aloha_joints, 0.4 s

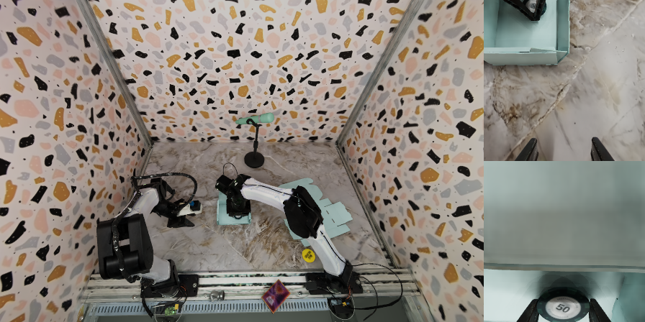R joints 53 134 110 -66 -1 50, 271 55 22, 0 1 -100, 4 -100 -1, 40. L joints 11 86 51 -64 36 102, 220 248 84, 1 -60 -80, -100 -3 2, 41. Camera -129 63 868, 65 -3 -76, -2 -100 2
[0.199, 1.503, 0.897, -1.118, 0.624, 1.776, 0.44, 0.921, 2.336, 1.916, -1.148, -0.022, 0.876, 0.43]

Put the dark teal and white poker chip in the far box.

[0.199, 1.503, 0.897, -1.118, 0.624, 1.776, 0.44, 0.921, 2.336, 1.915, -1.141, -0.022, 0.874, 0.60]
